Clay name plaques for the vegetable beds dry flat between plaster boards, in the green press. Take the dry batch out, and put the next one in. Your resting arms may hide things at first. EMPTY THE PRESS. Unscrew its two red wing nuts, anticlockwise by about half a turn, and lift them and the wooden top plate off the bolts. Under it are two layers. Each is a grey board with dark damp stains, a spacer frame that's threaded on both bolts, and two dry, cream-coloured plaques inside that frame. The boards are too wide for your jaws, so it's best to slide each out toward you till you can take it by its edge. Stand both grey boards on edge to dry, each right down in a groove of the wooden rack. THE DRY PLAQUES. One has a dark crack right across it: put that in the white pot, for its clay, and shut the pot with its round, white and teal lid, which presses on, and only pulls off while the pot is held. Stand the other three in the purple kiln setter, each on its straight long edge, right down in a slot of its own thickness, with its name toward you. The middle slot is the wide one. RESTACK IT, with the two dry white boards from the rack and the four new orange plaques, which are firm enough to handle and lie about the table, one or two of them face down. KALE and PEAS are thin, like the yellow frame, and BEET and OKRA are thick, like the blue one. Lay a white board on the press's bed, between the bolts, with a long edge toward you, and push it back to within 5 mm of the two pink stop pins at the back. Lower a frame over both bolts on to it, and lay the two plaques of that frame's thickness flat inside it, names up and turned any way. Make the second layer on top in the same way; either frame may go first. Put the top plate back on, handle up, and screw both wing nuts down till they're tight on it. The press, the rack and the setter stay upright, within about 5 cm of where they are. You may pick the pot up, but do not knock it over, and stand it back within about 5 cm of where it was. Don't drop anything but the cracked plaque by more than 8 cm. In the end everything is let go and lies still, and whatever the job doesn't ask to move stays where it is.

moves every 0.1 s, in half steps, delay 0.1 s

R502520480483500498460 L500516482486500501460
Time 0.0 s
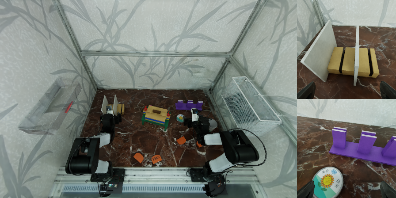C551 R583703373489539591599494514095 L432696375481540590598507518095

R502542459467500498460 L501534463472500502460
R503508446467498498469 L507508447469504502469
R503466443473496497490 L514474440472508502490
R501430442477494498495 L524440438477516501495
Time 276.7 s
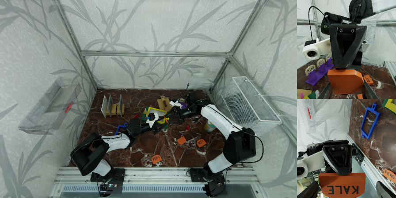C551 R529661340407533482532594507083 L528660339595491529530501404043

R493492496
R493492493
R493492493
R494492495
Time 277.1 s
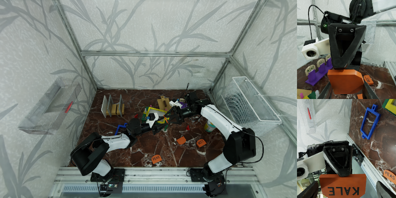C551 R529660340407533483532594508083 L528660339595491529530501404043

R497496497
hold
hold
R500500500500500500460
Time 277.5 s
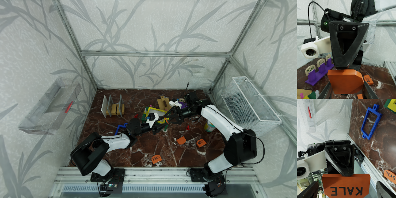C551 R528660339407533483532594509083 L528660339595491529530501404043

R500500500500500500460
R500500500500500500460
R500500500500500500460
R500500500500500500460
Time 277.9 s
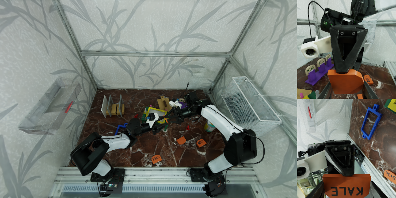C551 R528660339407533483532594509063 L528660339595491529530501404043

R500500500500500500460
hold
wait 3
L499502499500502500540
L498506496500504500540
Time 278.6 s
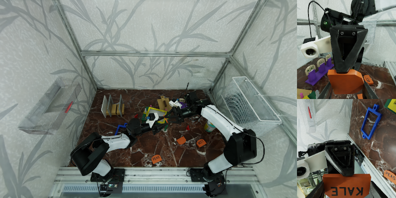C551 R528660339407533483532594509063 L528660339595491529530501404045

R502500489496496499490 L485516489497504503536
R507500477493494499490 L474528484493504507500
R522496482494494495490 L458562478489506525500
R535490491498496493490 L450590474485508538500
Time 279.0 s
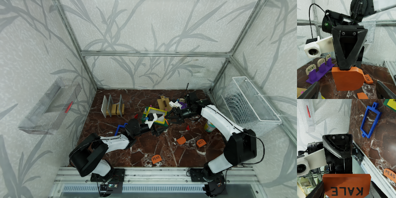C551 R529660338408534481533594508063 L526661338595491529530502404083

R540484509513494485490 L450596463491512551500
R541490526524494476490 L451596453498518560500
R522498523539482460490 L459592441505524566500
R508502512548470446490 L465596437508530572500
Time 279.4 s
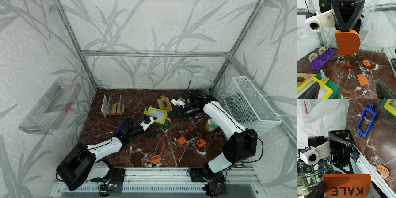C551 R533656339411542482539590518063 L518667334596508527527509404083

R486516533559458437490 L475604429511536580500
R466534553566446430490 L476604425516542584500
R458562586570444428490 L478606416519554587500
R459582606571444430490 L477608409522562589500
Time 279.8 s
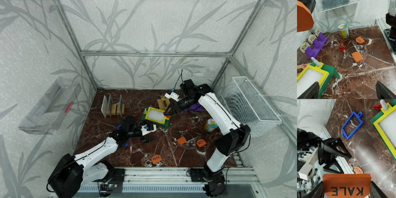C551 R527654345429569486552564556063 L515675327591537516507526404083

R476602602566446430490 L477610412521570591500
R491610597560446430490 L473616414519576592500
R507626585544452432490 L469616418518580591500
R516636581536456436490 L464612420516584590500
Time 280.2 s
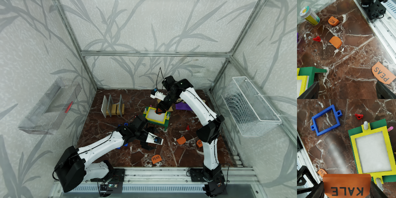C551 R519666360457590497546524585063 L517687316572569497463534413083

R526630564522464445490 L467604422513584584500
R528618552516470455490 L469596427511582580500
R527586533510480468490 L471586436507572570500
R526568516503486476490 L473576443505564561500
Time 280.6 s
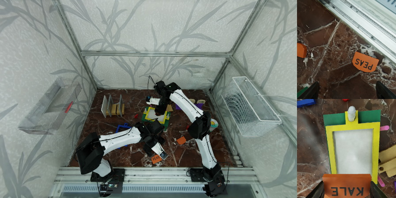C551 R521684368481598503534504594063 L519700305538591482422521441083

R517548508501490484490 L471558458500546548500
R510532507498494490490 L471544466498534538500
R506522505498496493490 L469528475496520529500
R503518503497496495490 L469518480494510522500
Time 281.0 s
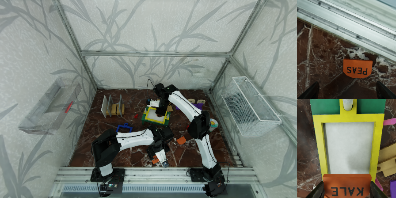C551 R524689369487599504530500595063 L520708301517597481408508462083

R503518503 L469514483492506517500
R503518503 L471512485491504516500
R501518501 L472512483491504516500
R503512500 L472512483491502516500
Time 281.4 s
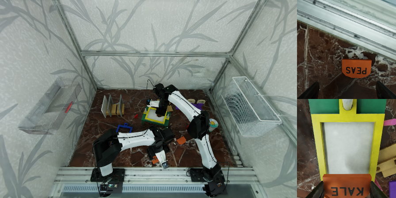C551 R524690370488599504529500596063 L519708300515597482407507464083

R503506500 L476512484491502516500
L482508487492502512500
L490502491495500506500
L495498493
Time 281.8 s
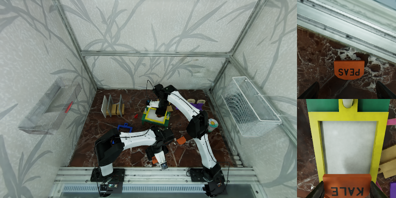C551 R524691370490599503528501596063 L516710299508597479406500465083

L498498496
L501498496
L503498497
hold
hold
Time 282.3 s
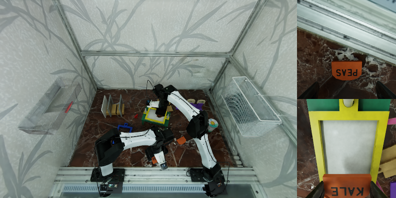C551 R524691370490599502528501596063 L516710299507597478406499465083

hold
hold
hold
R500516500501502501490 L501518501
R500528503 L500536503
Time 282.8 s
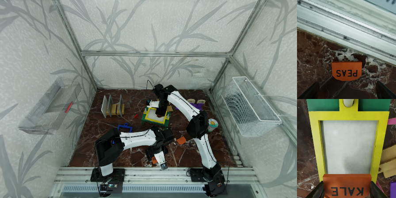C551 R524691370490599502528501596063 L516710298508597477406499465083

R501534501503504503490 L500542503
R497518506506504505490 L500546503
R495504509507502507490 L502544504
R492488509512502508490 L500542503
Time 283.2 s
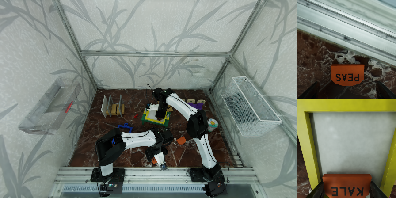C551 R524699369492600499528503596063 L516714298509597478406500465083

R496488504507502507490 L499536501
R499492501506502505490 L499534501
R499494501506502505490 L499532501
R499498499504502504490 L496534502
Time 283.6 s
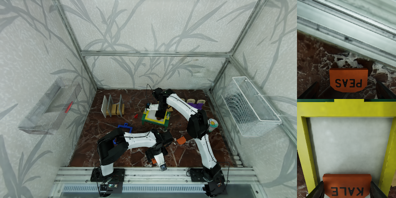C551 R524700370490600501528501596063 L516718299509597478406501465083

R499500499 L496532502
L496526502
L496520502
L494516500
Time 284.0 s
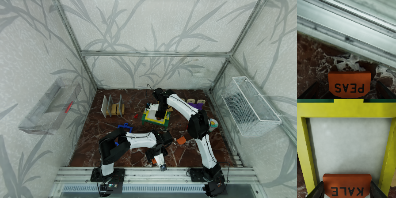C551 R524700370490599502528501596063 L517720299510597478406501465083

L493516499
L492516500
L492514500
L494508500
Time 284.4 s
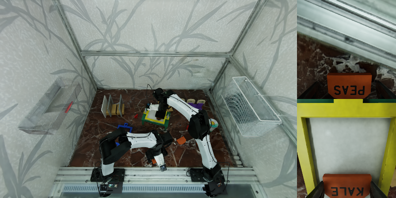C551 R524700370489599503529500596063 L516721298509597478406500465083

hold
hold
hold
R504496493496500499514 L499500501501500501460
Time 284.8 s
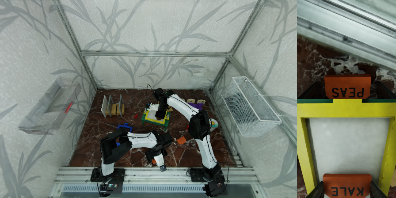C551 R524700370489599504529500596063 L516722298508597477406500465083

R508492485493500496509 L500500500501500501460
R509474481493500496508 L499500501500500500460
R510456480493502496500 L499500501500500500460
R506428487494508500500 L499500501501500501460
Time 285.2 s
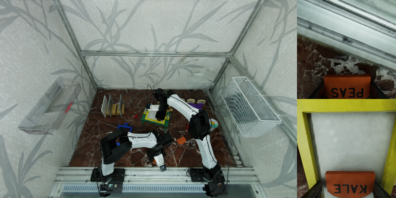C551 R525699368491600501530502595072 L516722298508597477406500465063

R505412491497512503500 L500500500501500501460
R504396501503520511500 L493500499499500504490
R506396505508526515500 L486498498499500507490
R526402507511532521500 L483482495498500509490
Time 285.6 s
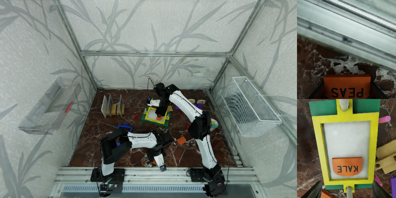C551 R524685369486599506536499593072 L516722298508597477406500465063

R543402509516536525500 L481468494496498510490
R578412494520540526500 L481444497496494510490
R597420485523540528500 L489420503499492507490
R622442469524542527500 L495396530501482501490
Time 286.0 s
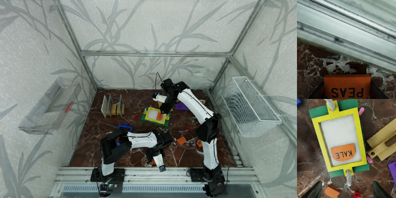C551 R533675367481597512552500585072 L513720297503597475407493465063

R636454466526542528500 L493380556503472500490
R644466465528542528500 L492372590503458497490
R645468467530542527500 L489372608501452499490
R637466473532540524500 L488382621503448497490
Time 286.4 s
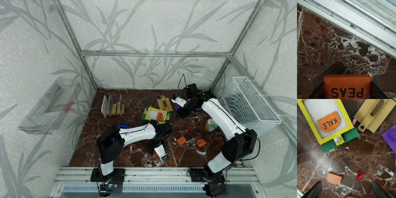C551 R559672357476594525572500569072 L515704308509597477413496451063

R630466474532536521500 L489394627501448499490
R608470481528530517500 L486428632499446501490
R591476485523522513500 L486452638496444502490
R561480495519514509500 L482474643495444503490
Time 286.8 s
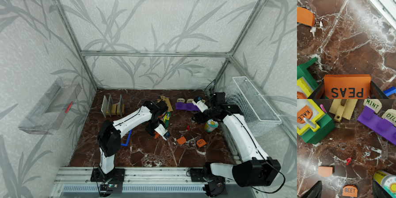C551 R582669349476587542588501548072 L515688332519597485430503429063

R542482498516508506500 L484486644496444502490
R519482503513500504500 L485500634496450502490
R506482508511496502500 L484510623496454502490
R499482510510494501500 L487516601496462502490
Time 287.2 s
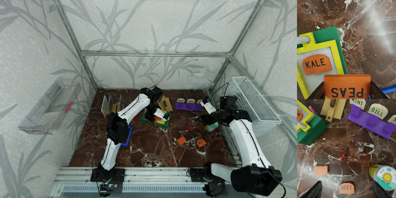C551 R589669348476585547591502541072 L514687358523597491452503412063

R499484510508496500500 L489518587497468500490
R500486508508496500500 L492514560497476500490
R502486510507496498500 L497510543500484500490
R500486508507498498500 L497500521500490500490
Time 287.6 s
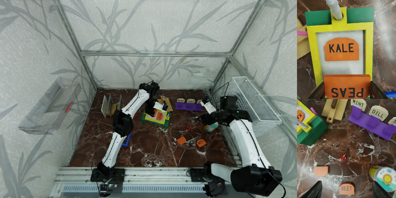C551 R589669348475584548591502542072 L513692372524597493466502406063

R502488507506498500500 L499494510500494500490
R500488506 L497492506
R502490504 L497492506
R500492503 L496496504
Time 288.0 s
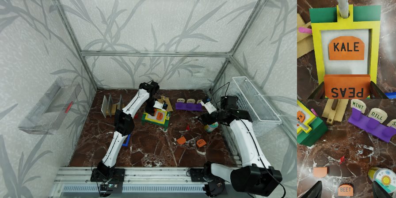C551 R589668348475584549590502543072 L513692373524597493467501405063

R500492503 L497496506
R500494503 L497496506
R500496500 L499496504
hold
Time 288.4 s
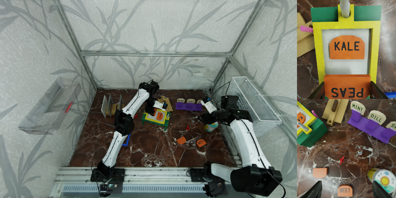C551 R589667349475583550590501544072 L512692374524597493469501405063

hold
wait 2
L499514501499500501490
L499526501
L499534501497498503490
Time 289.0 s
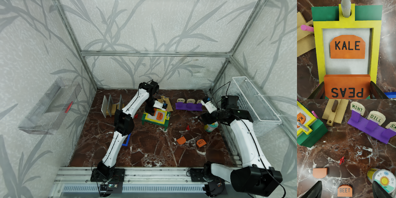C551 R589667349475583550590501544072 L512692374524597493469501405063

L499530501
L500516506
L500514506
L500514503
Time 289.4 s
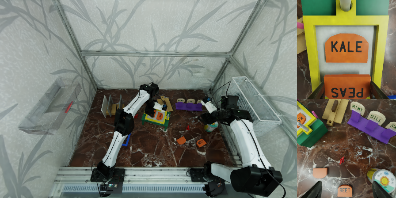C551 R589667349475583550590501544072 L512698374522597491470498405063

L502506504
L503500505505500497490
L502502504505500497490
hold
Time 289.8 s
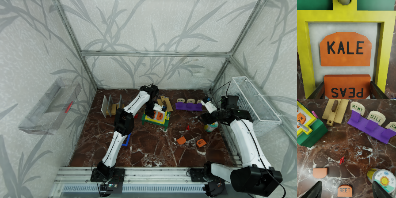C551 R589667349475583550590501544072 L512701373521597490470497405063

hold
hold
hold
hold
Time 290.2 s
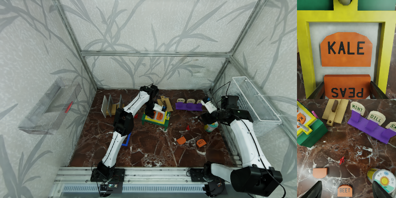C551 R589667349475583550590501544072 L512701374522597491470498405063

hold
hold
hold
L495494493497500503514
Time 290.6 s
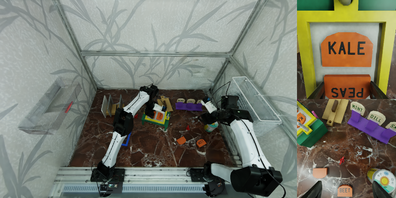C551 R589667349475583550590501544072 L512701374522597492470499405063

L491490486495500506510
L492474488496500504508
L494458489
L501452499500498500500
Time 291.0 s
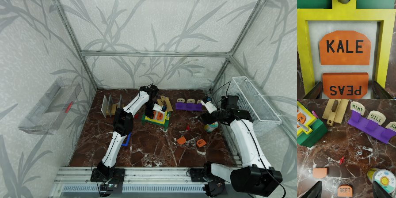C551 R589667349475583550590501544072 L511699373522597492470499405072

L506458503500496497500
L510468504500484497500
L512472505498472496500
L523444504506454487500
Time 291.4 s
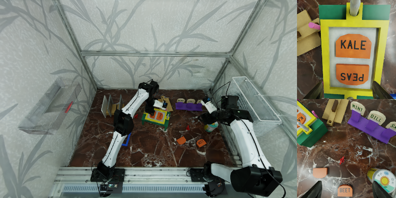C551 R589667349475583550590501544072 L513691376525597497474504403072

L533410505514440478500
L539384505524432470500
L546358509535430461500
L527368508539430457500
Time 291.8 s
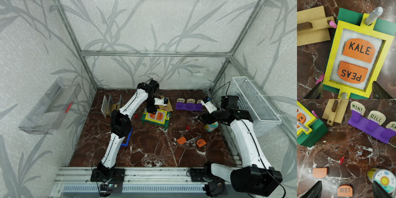C551 R589667349475583550590501544072 L514685376529595508502507400072

L505390515540428455500
L461420519540426452500
L435430525544426451500
L397442525548426449500
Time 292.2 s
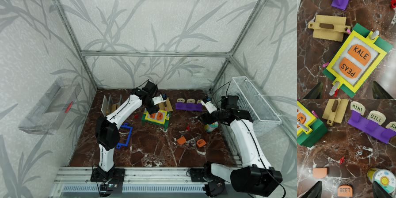C551 R589667349475583550590501544072 L511675371537588532536518409072

L376442531552428448500
L362452534554432449500
L359456537557436452500
L358462539557440454500
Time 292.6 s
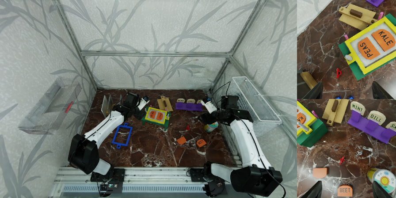C551 R589667349475583550590501544072 L486677369534574558570521432072

L356462535558442456500
L355458533559446459500
L354454531560450460500
L356454529558456466500
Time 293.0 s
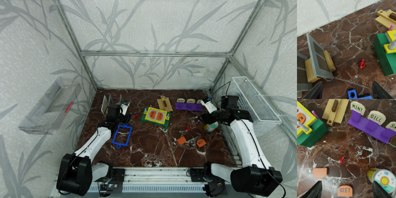C551 R589667349475583550590501544072 L458683370520557580592517465072

L357458525554460470500
L362470522544468478500
L368480519537472482500
L388492517526482489500
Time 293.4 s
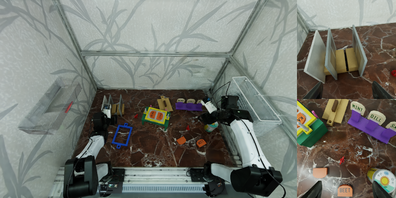C551 R589667349475583550590501544072 L431687370502542591600507495072

L407496516518490492500
L437482516517498496500
L457474518516502501500
L481466521516506503500
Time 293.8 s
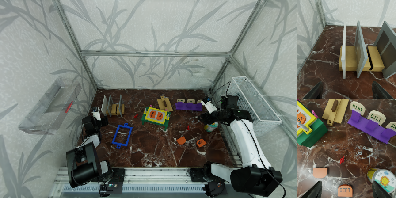C551 R589667349475583550590501544072 L414693369494541591600500507072

L494464522514506505500
L500462521513506506500
L500460521513506506500
L498462520513504506500
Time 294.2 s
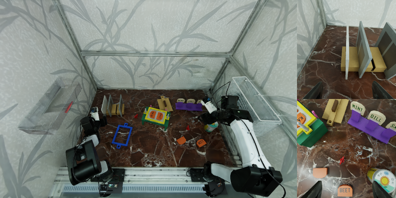C551 R589667349475583550590501544072 L413693369495540592600498506072

L498462520513504506500
L497466519510504507500
L498476514507502504500
L499488507
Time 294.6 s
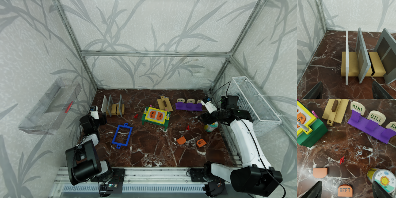C551 R589667349475583550590501544072 L413689371495535593600500505072

L501500501
L501504499
L501504499
L501504499
L501504499
L499504499
L499504499
L499504499
L501504499
L499504499
L499504499
L499504499
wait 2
L500506508500500500460
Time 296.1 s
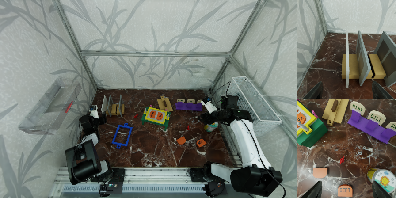C551 R589667349475583550590501544072 L412688372495534594600501505072

L502512518500500500460
L499516540500500500471
L496508558504500501491
L493490550509498502495
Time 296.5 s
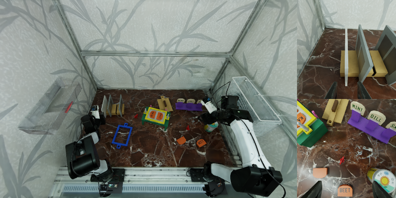C551 R589667349475583550590501544072 L413693374496539592600499504027

L491484549510498504500
L494482543510498504500
L493488547509498502500
L495492541507498501500
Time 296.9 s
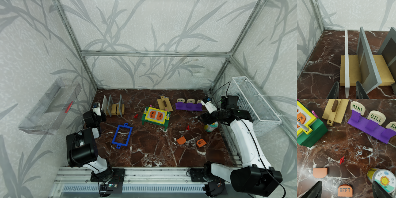C551 R589667349475583550590501544072 L412695381496538592600501504024

L495492533508498500500
L496488529508498500500
L497488527508498500500
L497486527508498500500
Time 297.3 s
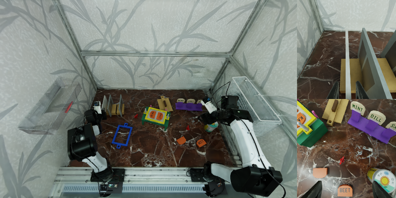C551 R589667349475583550590501544072 L412696385496538593600501504024

L499488526507498498500
L497488524507498498500
L498488517507498498500
L499488513507498498500
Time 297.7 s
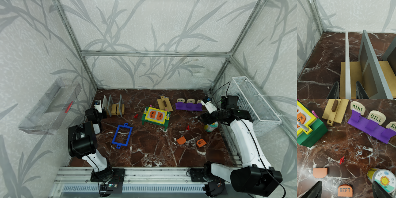C551 R589667349475583550590501544072 L412697388496537593600502504024

L500486508505498497500
L500486508
L499488507
L499488507
